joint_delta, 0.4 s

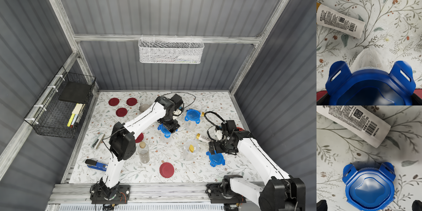R joints 2 64 42 -58 1 -2, 196 -296 85, 17 1 -99, 7 -100 0, 94. L joints -44 121 116 -76 1 5, 315 -8 152, 11 -13 -99, -76 -65 1, 87. Camera -125 66 893, 63 -2 -78, -1 -100 1

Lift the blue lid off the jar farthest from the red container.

R642682824352575763501 L502505533451500510494
